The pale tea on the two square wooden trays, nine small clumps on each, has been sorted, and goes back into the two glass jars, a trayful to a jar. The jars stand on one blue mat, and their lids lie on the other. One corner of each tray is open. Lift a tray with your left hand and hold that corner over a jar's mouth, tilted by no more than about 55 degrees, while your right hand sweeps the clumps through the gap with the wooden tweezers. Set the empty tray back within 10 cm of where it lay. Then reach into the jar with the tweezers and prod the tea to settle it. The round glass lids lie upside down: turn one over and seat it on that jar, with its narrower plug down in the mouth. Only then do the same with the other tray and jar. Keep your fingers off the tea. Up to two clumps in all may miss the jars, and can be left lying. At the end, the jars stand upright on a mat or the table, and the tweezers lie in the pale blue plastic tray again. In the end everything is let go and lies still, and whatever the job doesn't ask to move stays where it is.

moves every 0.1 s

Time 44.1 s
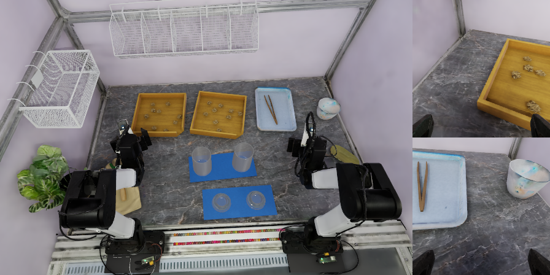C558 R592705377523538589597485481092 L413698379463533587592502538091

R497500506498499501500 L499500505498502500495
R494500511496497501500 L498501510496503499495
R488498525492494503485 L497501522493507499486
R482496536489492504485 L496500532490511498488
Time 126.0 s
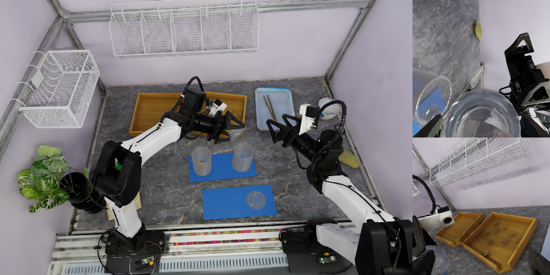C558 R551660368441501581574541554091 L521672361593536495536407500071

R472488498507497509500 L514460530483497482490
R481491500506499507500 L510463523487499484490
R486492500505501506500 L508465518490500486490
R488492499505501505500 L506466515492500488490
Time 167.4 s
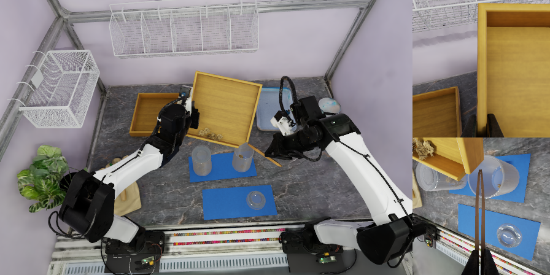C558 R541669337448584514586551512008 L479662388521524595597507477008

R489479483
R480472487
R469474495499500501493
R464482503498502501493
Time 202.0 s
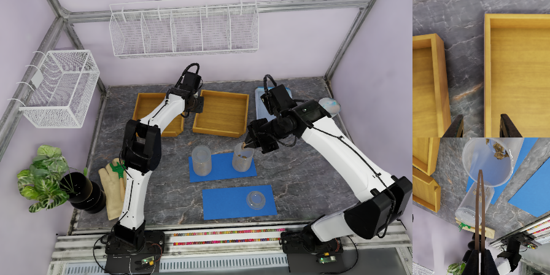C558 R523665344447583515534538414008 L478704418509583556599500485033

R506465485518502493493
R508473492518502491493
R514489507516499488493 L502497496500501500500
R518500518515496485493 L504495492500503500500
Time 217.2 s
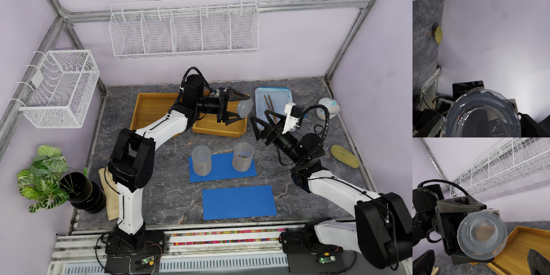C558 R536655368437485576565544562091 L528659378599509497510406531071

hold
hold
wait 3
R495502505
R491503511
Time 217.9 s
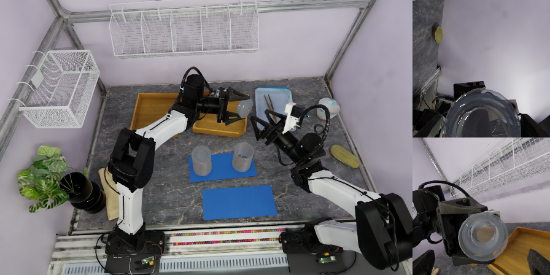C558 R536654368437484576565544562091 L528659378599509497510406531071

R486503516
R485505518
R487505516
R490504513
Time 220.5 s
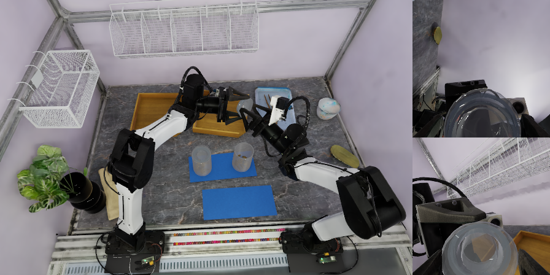C558 R527656377437485576565544562071 L527658378600509497510405531071

R500501500500500500492
R500501500500500500492
R500501500500500500492
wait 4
L500501500499500500520
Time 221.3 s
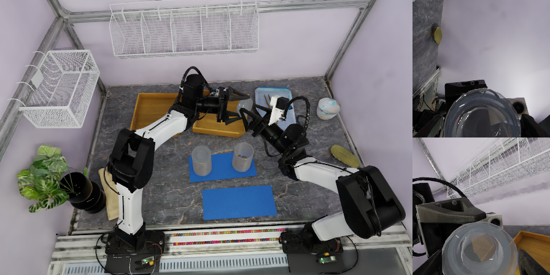C558 R527656377437485576565544562071 L527658378600509497510405531074

L500501500499500500520
L500501500499500500514
R500498499
R500498499
R501498499
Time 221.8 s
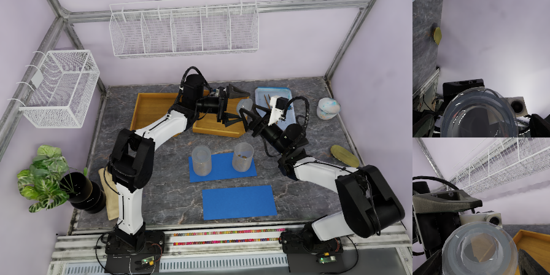C558 R527657377437485577565544562071 L527658378600509497509405530089

R502497497 L496501502
R504497495 L492501504
R509497490 L483502508
R514496486499500499490 L474503512
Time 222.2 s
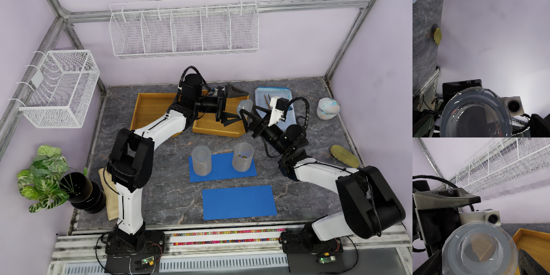C558 R528658376437486577565545561071 L525658379600509498509405531089

R514496483497499495490 L467505513502500504500
R511497484496498491490 L464508510505499507500
R505506485492496485490 L464511506509499513500
R499517487487494480490 L464510503513498517500
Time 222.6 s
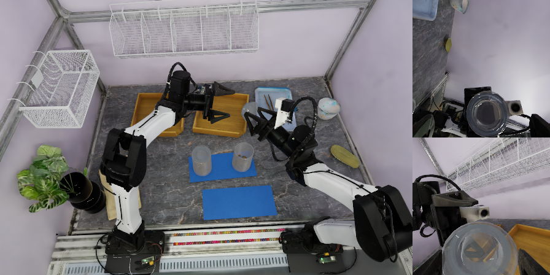C558 R531655372436491577568541561071 L515661383599515502513405529089

R496521489484494477490 L464510503516497520500
R496518490484494476490 L462515503516495522500
R497518488484493476490 L461520504516494524500
R499520486484493475490 L459523505515494525500
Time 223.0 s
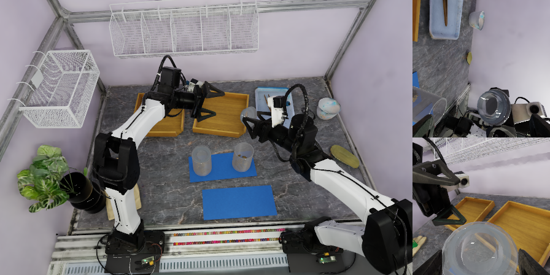C558 R530660370434516574574534558071 L504662385594531510530406515089

R498521484483493475490 L458522506516494525500
R497520481483492475490 L458519507516494525500
R497519481484493475490 L458517507517494525500
R499522483483494475490 L458518507517493525500
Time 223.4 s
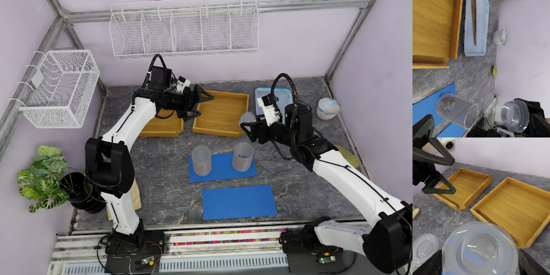C558 R528663366436541565577524560071 L492667387584549523550413504089

R500526484482494474490 L458520506516493525500
R502526484483495475490 L461523506513494523500
R504520486486496481490 L470520506509496518500
R504518484487496481490 L476517505506497515500
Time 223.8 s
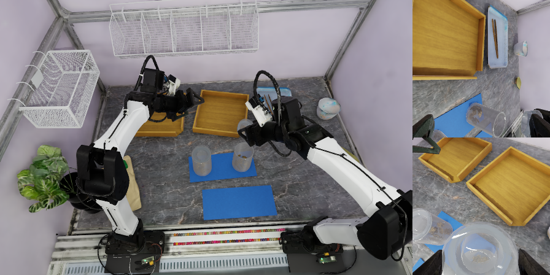C558 R527669363446565553578513562071 L481670388570561538567426495089

R504517485486496480490 L480515503505497513500
R501516485485495478490 L485512501503498509500
R502515485485496479490 L489508501501499506500
R505514485487497482490 L492506502501500504500
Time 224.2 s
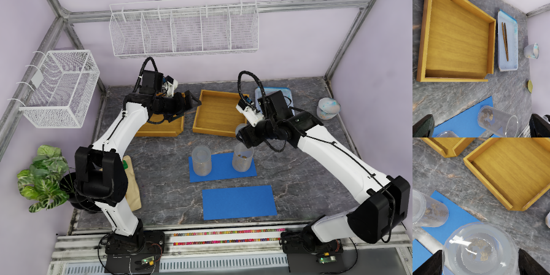C558 R525672361458580543576505564071 L478672389565564541572431494089

R508513484488498483490 L494505502500500503500
R508512485489498484490 L495505501500500503500
R506511486489497484490 L495505501
R505509488491498488490 L496505501
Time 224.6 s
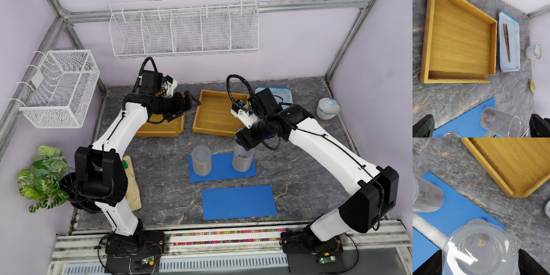C558 R525675359469588535575499567071 L477672389564565541573432493089

R506508488491499490490 L497504500
R506507488491499490490 L498503499
R505504491493499493490 L500503500
R504503492495499495490
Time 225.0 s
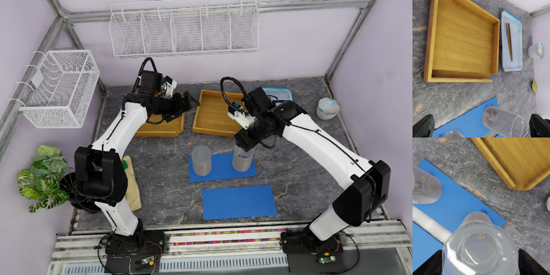C558 R525676357475592531574497568071 L477673389563566541574433493089

R505503492495500497490
R504502493496500497490
R503501494496500498490
R503501494497500498490
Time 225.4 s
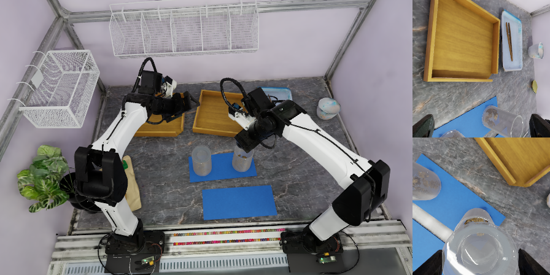C558 R526676357477593530573496568071 L477673389563566541574433493089

R502501495497500499490
R502502496
R501501498
hold
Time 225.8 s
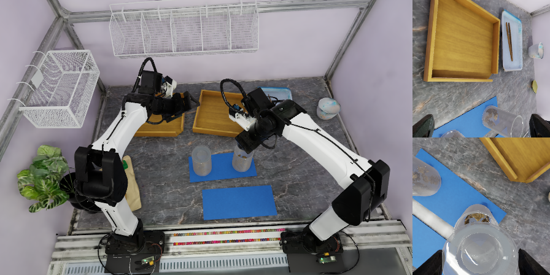C558 R527677356478594528573497568071 L477673389563566541574433494089

hold
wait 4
R499503500
R499506500
R498514500
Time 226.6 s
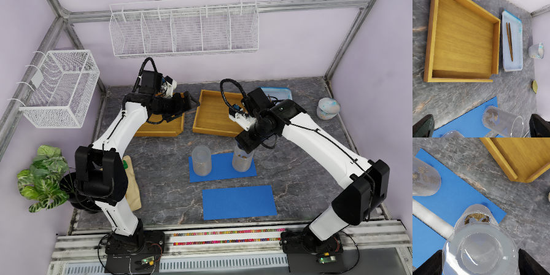C558 R527677356479594528573497568071 L477673389563566541574433494089

R497522500
R498521499
R497519499
R496516501
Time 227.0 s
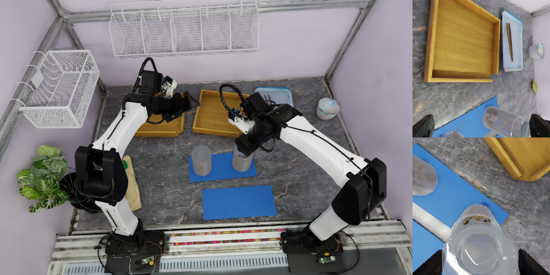C558 R527682356479594527573497568071 L477673389563566541574433494089

R496514500
R498514499
R497512500
R498512499
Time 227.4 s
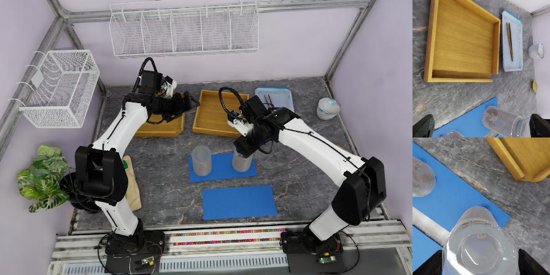C558 R526686356479594527573497568071 L477673389563566541574433494089

R499512498
R499513498
R499513498
R499510498
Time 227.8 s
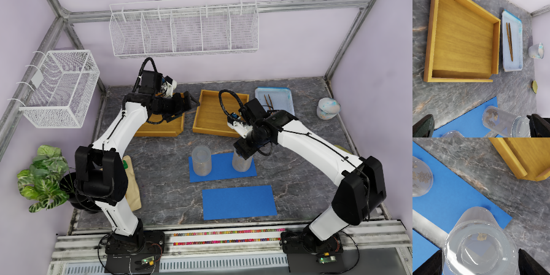C558 R526688356479594527573497568071 L477673389563566541574433494089

R498509498
R499507498
R499507498
R499505498500500500521
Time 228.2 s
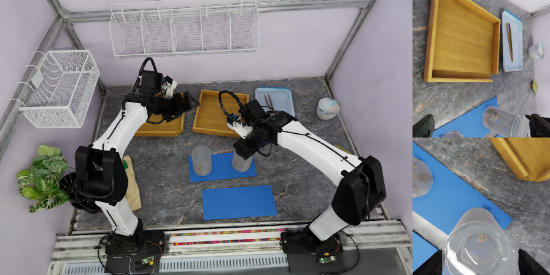C558 R526689356479594528573497568074 L477673389563566541574433494089

R499505498500500500521
R500505497500500500515
R500506496
R501506495
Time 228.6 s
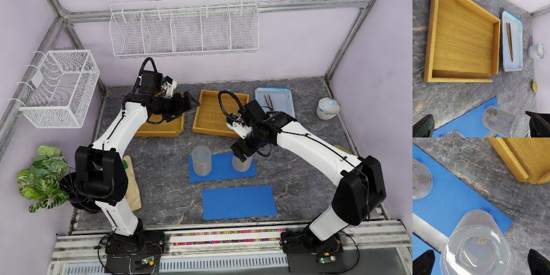C558 R526690356478593528573497568091 L477673389563566541574433494089

R502504496
R502501498
hold
R501498500
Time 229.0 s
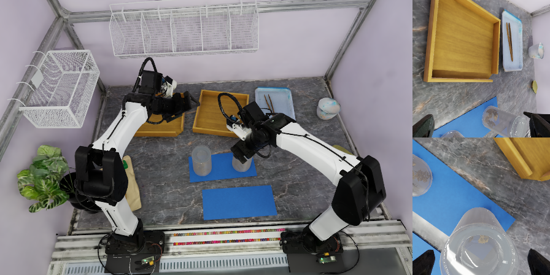C558 R526691355479594527573497568091 L477673389563566541574433494089

R501498500
R501498500
R501498500
R501498500
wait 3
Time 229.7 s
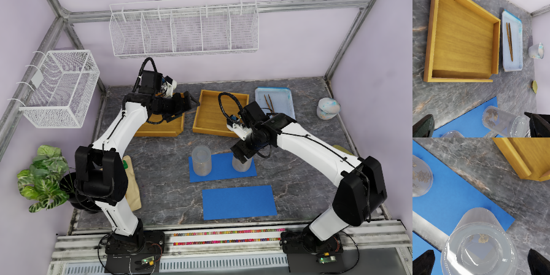C558 R526690355478594528573497568091 L477673389563566541574433494089

hold
R500496500
R500492500
R500482500
R500471500
R504462506
R510461508
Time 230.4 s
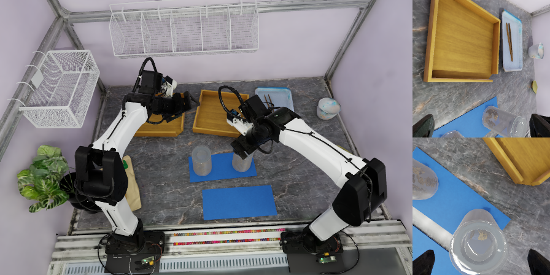C558 R525684356477593529573497568091 L477673389563566541574433494089

R521468513
R529477517497499498500
R527487515495498497500
R522495513494496497500
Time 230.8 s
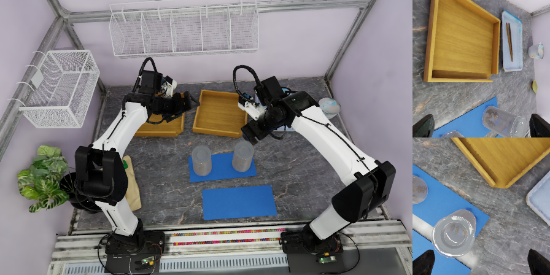C558 R534671364478592533576495564091 L477673389563566541574433494089

R517499511494495497500
R513500510495495498500
R510499509495495499500
R509500508496496499500
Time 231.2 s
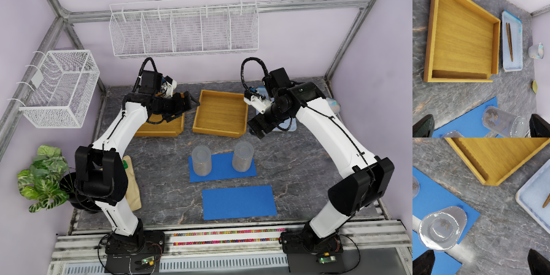C558 R539669367479593531575495566091 L477673389563566541574433494089

R506501506496496500500
R504502505496496500500
R503502506496496500500
R504502507497497500500
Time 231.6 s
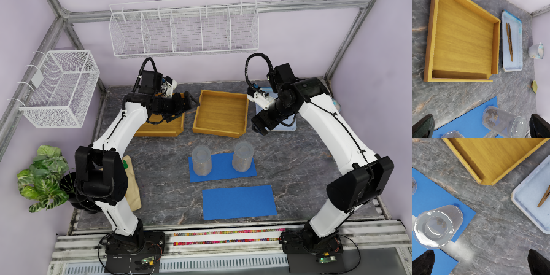C558 R542667369479593531575495566091 L477673389563566541574433494089

R504503506497497500500
R503503505497497500500
R500503504497497500500
R499504504497497500500
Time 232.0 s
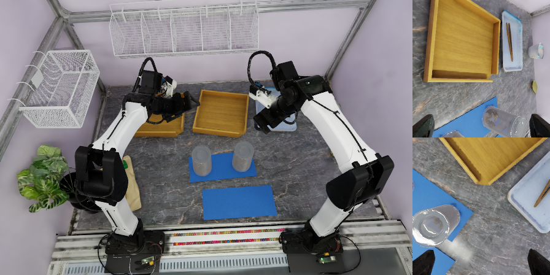C558 R543666370479593531575495567091 L477673389563566541574433494089

R498506503496497500500
R498506503496497500500
R498506503497498500500
R498505502497498500500
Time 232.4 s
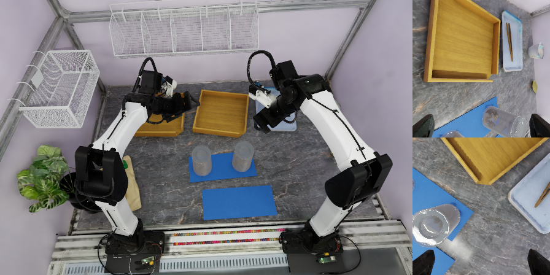C558 R543667370479593529574496567091 L477673389563566541574433494089

R498505501497498500500
R499503501
hold
hold
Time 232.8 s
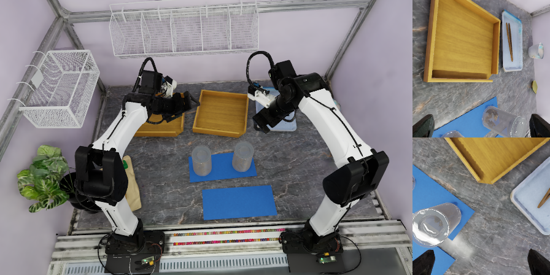C558 R543668370478594527573497569091 L477673389563566541574433494089

hold
hold
hold
hold
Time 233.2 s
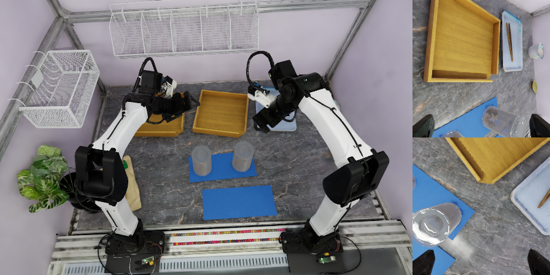C558 R543668370478594527573498569091 L477673389563566541574433494089

hold
hold
hold
hold
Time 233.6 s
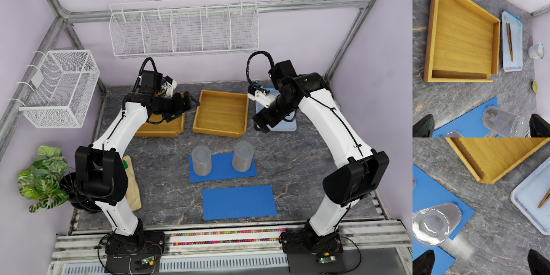C558 R543668370478594527573498569091 L477673389563566541574433494089

hold
hold
hold
hold
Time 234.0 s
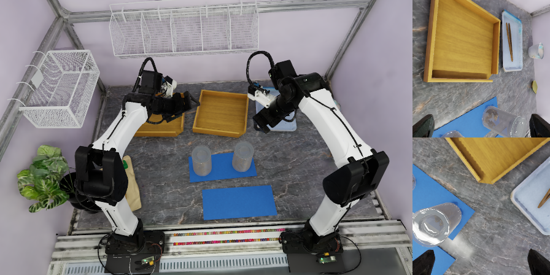C558 R543668370478594527573498569091 L477673389563566541574433494089

done
